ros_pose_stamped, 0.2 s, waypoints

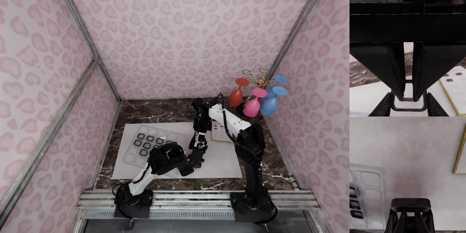R 349 -59 112, -1 11 -99, -13 -99 -11, 12. L 339 -56 95, 99 -15 -1, -15 -98 -11, 47. Camera -117 36 887, 60 6 -79, 4 -100 -5
right_pose: {position: {x: 0.3489, y: -0.0587, z: 0.1123}, orientation: {x: -0.996, y: 0.065, z: 0.011, w: 0.055}}
right_gripper: {position: 0.0124}
left_pose: {position: {x: 0.3394, y: -0.0558, z: 0.0955}, orientation: {x: 0.705, y: -0.091, z: 0.704, w: 0.013}}
left_gripper: {position: 0.0474}

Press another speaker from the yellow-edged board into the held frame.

right_pose: {position: {x: 0.3492, y: -0.0592, z: 0.0905}, orientation: {x: -0.996, y: 0.067, z: 0.034, w: 0.041}}
right_gripper: {position: 0.0000}
left_gripper: {position: 0.0034}
